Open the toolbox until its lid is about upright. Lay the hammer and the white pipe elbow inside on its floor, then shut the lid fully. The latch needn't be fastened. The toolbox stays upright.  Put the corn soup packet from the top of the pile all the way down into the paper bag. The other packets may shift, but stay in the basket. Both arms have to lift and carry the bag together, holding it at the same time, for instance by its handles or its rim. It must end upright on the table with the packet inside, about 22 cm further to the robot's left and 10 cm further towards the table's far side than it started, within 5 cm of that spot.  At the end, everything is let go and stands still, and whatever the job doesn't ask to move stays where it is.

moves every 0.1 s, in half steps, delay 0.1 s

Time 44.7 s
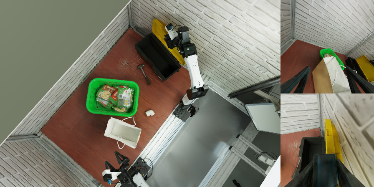C580 R541781395460566564580492559048 L455763209440520577563452561088

R488510485492492504500
R488510485493494502505
R492512487493496502500
R493512489493498502505
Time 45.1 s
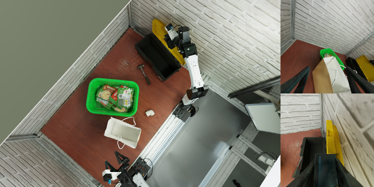C580 R540781394458565563579492561045 L455763209440520577563452561088

R494512492494498500500
R496514492494500500505
R497512495
R497514495
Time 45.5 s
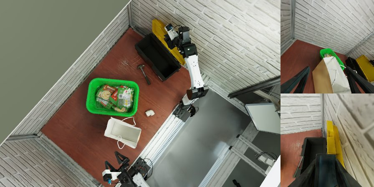C580 R540780394457565563578493562041 L455763209440520577563452561088

R499514496494500498505
R499514496494502498500
R499514496494502498500
R501516498494502498505
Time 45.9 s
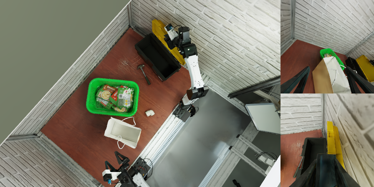C580 R540780393456565563578493562039 L455763209440520577563452561088

R501516498494502498500
R503516499494502498500
R504518499494502498505
R504518499494502498500
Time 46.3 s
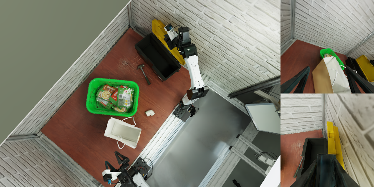C580 R539779393456564563578493562037 L455763209440520577563452561088

R503518499494502498500
R504518499492502497500
R504520499492502497500
R504518499492502497536
